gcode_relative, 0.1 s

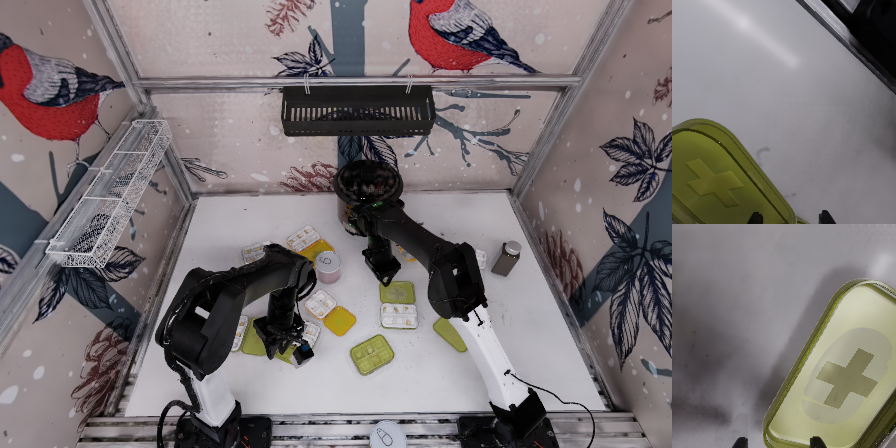R 378 -71 30, -14 -15 -98, -89 -42 19, 27. L 164 205 60, -45 17 -88, -51 76 41, 24. Camera -133 59 872, 65 0 -76, 0 -100 -1

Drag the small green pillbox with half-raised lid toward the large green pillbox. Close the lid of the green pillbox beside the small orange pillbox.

T1 G91 G1 X0.0 Y-0.1 Z-3.5 A0.0 B0.1 C0.1 S27.8
T2 G91 G1 X0.0 Y0.0 Z0.0 A0.0 B0.0 C0.0 S23.5
